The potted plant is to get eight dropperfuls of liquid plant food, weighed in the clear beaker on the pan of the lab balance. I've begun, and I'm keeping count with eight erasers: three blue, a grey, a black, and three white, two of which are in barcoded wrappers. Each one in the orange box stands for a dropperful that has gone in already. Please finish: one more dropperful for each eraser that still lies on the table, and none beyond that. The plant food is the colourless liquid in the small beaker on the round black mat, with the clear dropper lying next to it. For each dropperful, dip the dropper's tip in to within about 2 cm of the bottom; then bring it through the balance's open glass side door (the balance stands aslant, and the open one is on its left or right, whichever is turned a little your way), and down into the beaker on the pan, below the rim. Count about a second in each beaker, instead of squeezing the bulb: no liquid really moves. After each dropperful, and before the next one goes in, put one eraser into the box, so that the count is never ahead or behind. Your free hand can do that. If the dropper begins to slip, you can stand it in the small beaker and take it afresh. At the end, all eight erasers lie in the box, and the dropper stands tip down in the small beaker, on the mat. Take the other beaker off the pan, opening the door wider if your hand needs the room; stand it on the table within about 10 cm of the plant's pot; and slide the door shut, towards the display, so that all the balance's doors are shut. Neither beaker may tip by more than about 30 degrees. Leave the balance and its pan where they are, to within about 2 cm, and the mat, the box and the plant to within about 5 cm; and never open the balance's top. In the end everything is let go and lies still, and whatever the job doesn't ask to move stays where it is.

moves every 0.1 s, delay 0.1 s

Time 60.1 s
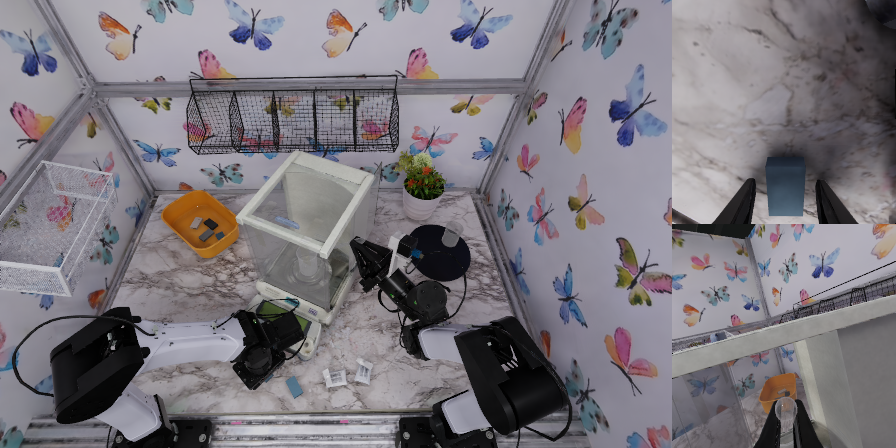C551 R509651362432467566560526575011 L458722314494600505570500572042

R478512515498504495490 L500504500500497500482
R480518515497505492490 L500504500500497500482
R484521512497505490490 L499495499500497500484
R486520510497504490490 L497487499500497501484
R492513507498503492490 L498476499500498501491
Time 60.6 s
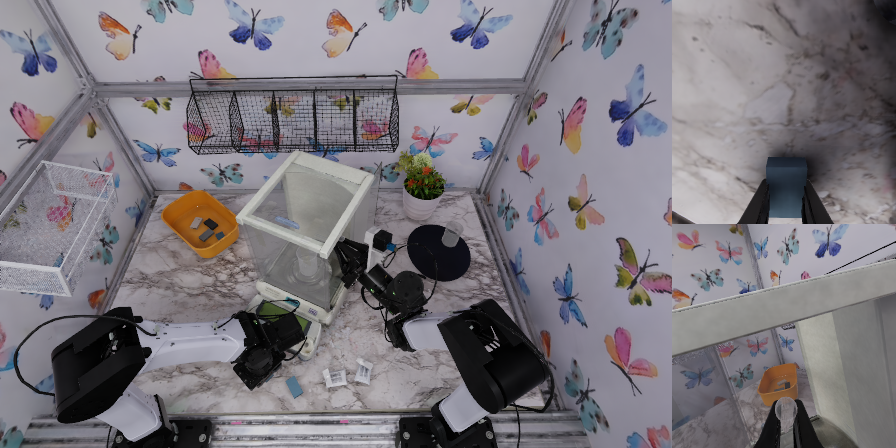C551 R500657366430475567562526574011 L458722314494600505568501573024

R496508506499503495490 L499466501500499500491
R499503503501503497490 L496462510502501498491
R500500502502502498490 L490464516504502498490
L477467527505504498490
L470467538507506498490
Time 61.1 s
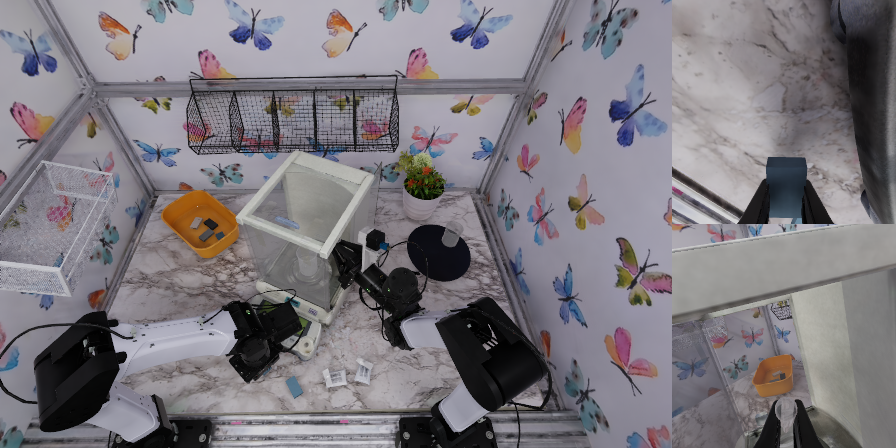C551 R498660367430480568564524573011 L457713316495600506568499573023

L463466547510510497490
L462465552512514496490
L461466554513517497490
L462466555513518498490
R506489496502500505490 L465467557511518500490
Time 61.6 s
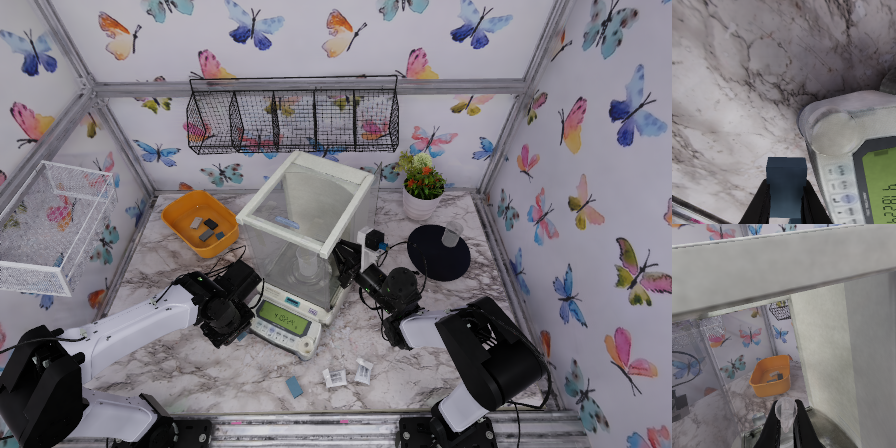C551 R498660367430480569565523572011 L441703334500599515571489569023

R513479492504499510490 L468467557510516500490
R521473486505499514490 L470469559508514502490
R529470480505498517490 L470474558505512503490
R540479467500496517490 L470479560504510503490
R547486457496494516490 L469481561504508503490
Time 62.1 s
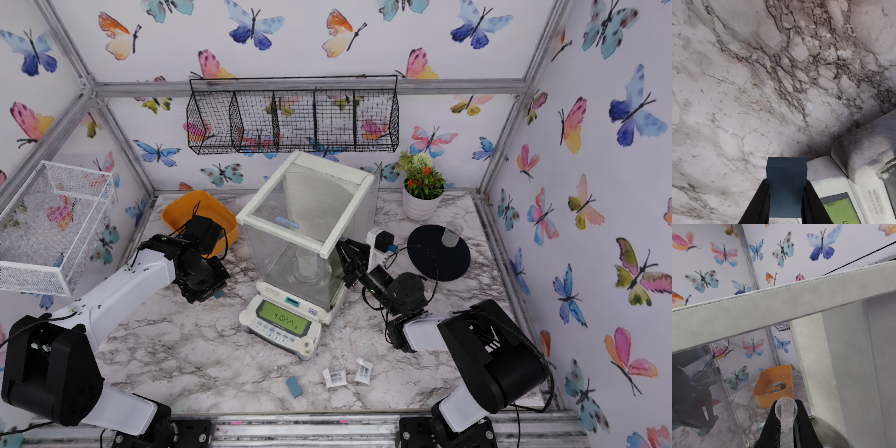C551 R503656365433473569564527572011 L426693357500597524578485560023

R547495455492495512490 L471485562505507503490
R542501459489495509490 L473489564505506504490
R536509477487498504490 L476494565506505504490
R532521493483502499490 L477497567506504504490
R530529515480506494490 L477501567507502504490
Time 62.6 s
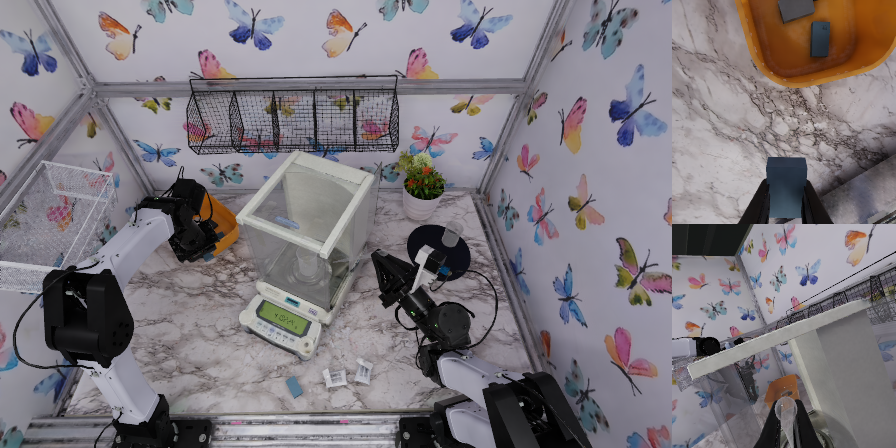C551 R523650353439467572561537570011 L415691382497596526582487556023

R529533528479509490490 L477503569508502505490
R531530540481511488490 L479506564508501505490
R532522545484512485490 L481508560508501506490
R536522549485512483490 L484511546508500505490
R539521549485512482490 L486513536507500504490
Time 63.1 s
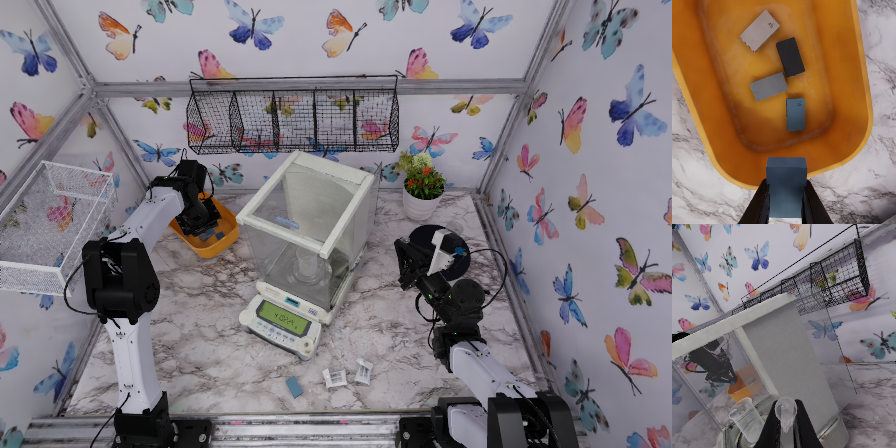C551 R537656366450488586576541550011 L410697406494595531583488554023

R546522552485512480490 L489516524506499503490
R552522554484512479490 L490516521507499502490
R559521554483511478490 L491514517508499502490
R562521552483511478490 L492514513507499502490
R566521548482509478490 L492514513506499501490
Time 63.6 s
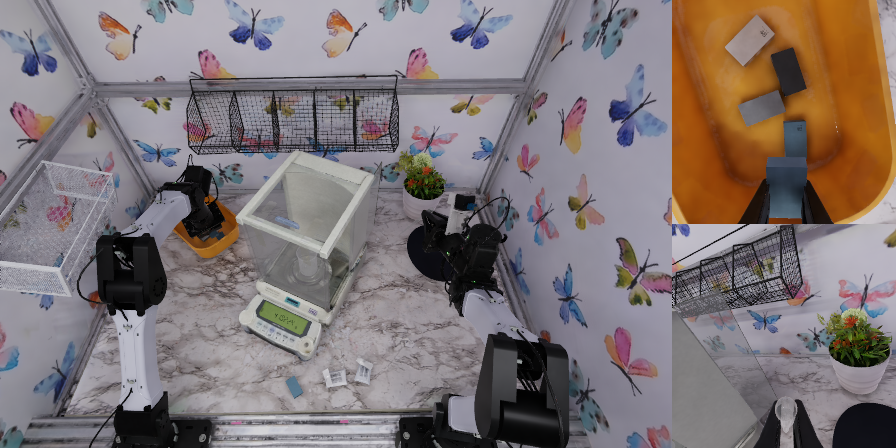C551 R557660391467513594592526529011 L409707410492595531583489554023

R568521545482508478490 L492511514506499501490
R564519538484506479490 L492512514506499501490
R558517532486504480490 L492515511505499501490
R538519519490502485490 L492511510504499501490
R524520510493500490490 L492505510504499501490
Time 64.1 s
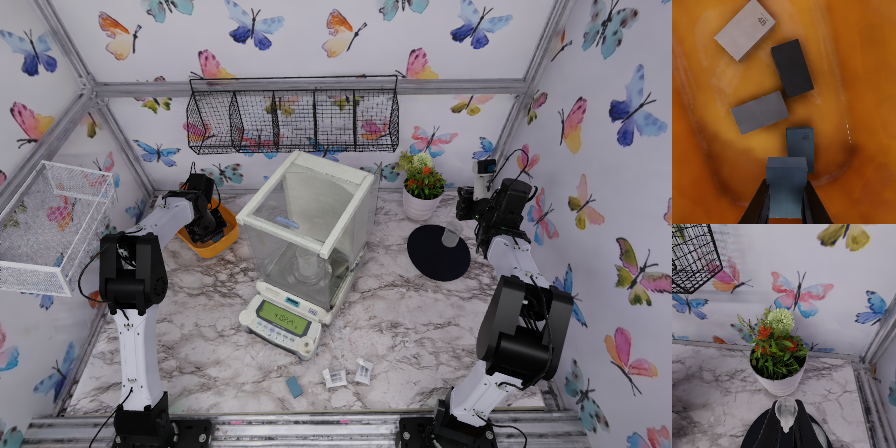C551 R583662411485533593599503515011 L408713410492594532583488554023

R511517501495500495490 L492499511505499501490
R506510499497500497490 L493497510505499501490
R504502499 L493497510505500501490
R504498499 L493498509504500501490
R504498499 L493498507504500501490
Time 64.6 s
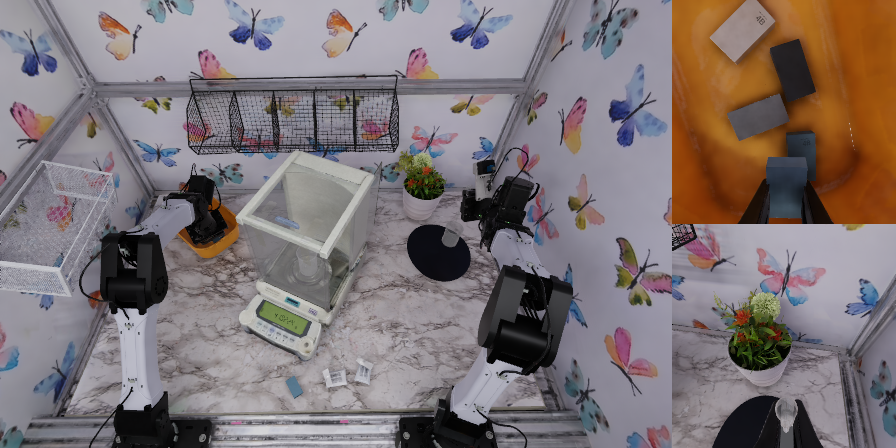C551 R587668413488539591599497515011 L408714411492594533583488554023

R503497499 L495498505
R502498499 L498499503
R502498499 L500498502
L501498501
hold
